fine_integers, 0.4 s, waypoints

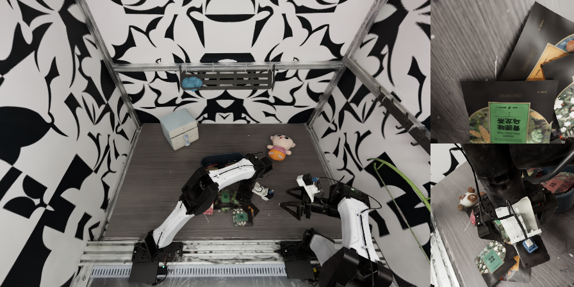R 153 -211 192, 39 84 -38, 75 -53 -40, 86. L 228 -73 52, -9 3 -100, -93 36 9, 87. Camera -124 71 883, 63 -1 -78, -1 -100 0
15317,-21102,19230,-19870,-7077,-9878,8650,22831,-7340,5185,17346,-25466,-1151,8650

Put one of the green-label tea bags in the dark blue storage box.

15328,-21092,19261,-19845,-7095,-9908,8775,22148,-7135,4258,17499,-25469,-1535,8780
